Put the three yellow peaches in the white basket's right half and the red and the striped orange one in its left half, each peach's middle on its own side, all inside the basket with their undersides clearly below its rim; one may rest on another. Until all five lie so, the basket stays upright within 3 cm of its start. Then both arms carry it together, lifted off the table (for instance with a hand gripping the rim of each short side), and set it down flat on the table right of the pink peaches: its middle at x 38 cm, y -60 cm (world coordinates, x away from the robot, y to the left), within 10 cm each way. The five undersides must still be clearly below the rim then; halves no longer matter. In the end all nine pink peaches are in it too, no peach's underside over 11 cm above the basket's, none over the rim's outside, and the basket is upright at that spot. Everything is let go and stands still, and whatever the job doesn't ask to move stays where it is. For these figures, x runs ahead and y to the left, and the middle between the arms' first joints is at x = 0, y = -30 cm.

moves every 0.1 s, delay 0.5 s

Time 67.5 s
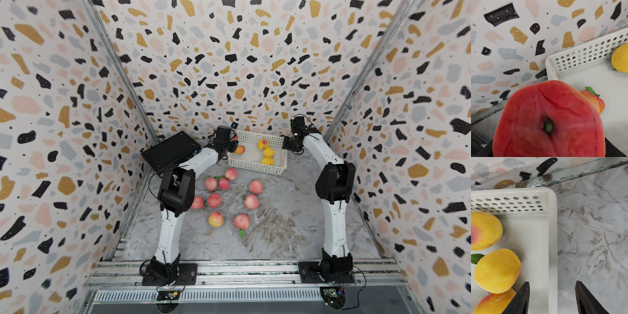C551 R577670412501588548598509483047 L499663416522552583586530458067

L537522510507519505490
L535524509506517504490
L531528508505513503490
L527526507504510501490
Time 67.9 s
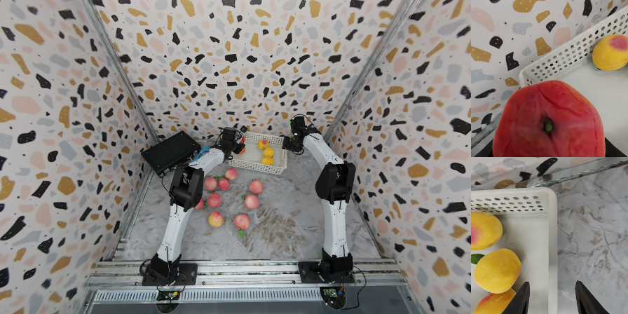C551 R577670412501588548598509483047 L508669419532552579576537446067

L519518505503507500490
L514514504503505499490
L511509505503504499490
L510508505503504499490
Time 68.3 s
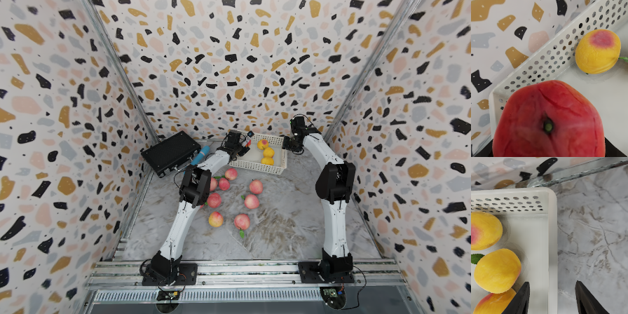C551 R577670412501588548598509483047 L519680424541551575563544436067

L509508504503504499490
L508509502502504499490
L507508501502504499490
L506507500502504499514
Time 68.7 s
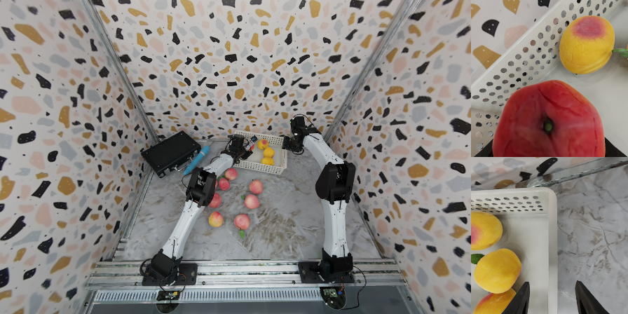C551 R577670412501588548598509483047 L524689425543552574560545433067

L506507499501504500514
L506506498501504500511
L505505498501504500500
L505504498501504500500
